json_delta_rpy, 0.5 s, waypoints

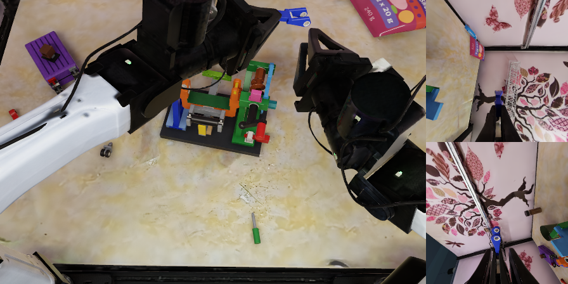R 344 -129 296, 98 19 -8, -12 23 -97, 27. L 377 -67 309, 60 -77 -24, 11 -22 97, 7. Camera -2 12 712, 41 1 -91, 1 -100 -1

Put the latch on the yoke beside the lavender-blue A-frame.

{"right": {"position": {"x": -9.0, "y": 1.1, "z": 17.6}, "rotation": {"roll": -5.4, "pitch": -8.5, "yaw": 1.0}}, "left": {"position": {"x": 0.2, "y": 0.2, "z": -0.5}, "rotation": {"roll": 0.0, "pitch": 0.1, "yaw": 0.1}, "grip": 0.00}}
